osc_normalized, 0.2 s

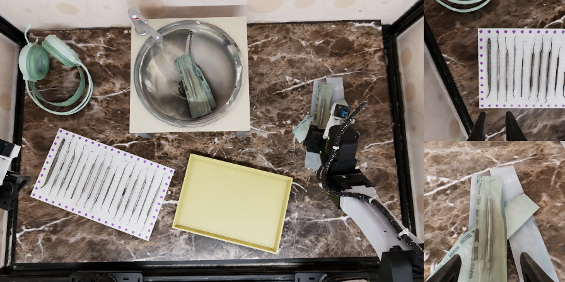R 433 -304 39, 69 -14 -71, -19 -98 2, 66. L 292 482 151, 30 -12 -95, -34 -94 1, 20. Camera 282 2 885, 13 1 -99, -1 -100 -2

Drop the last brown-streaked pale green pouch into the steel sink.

[0.000, 0.001, -0.054, 0.000, 0.000, 0.000, -0.37, 0.000, 0.000, 0.000, 0.000, 0.000, 0.000, 0.56]
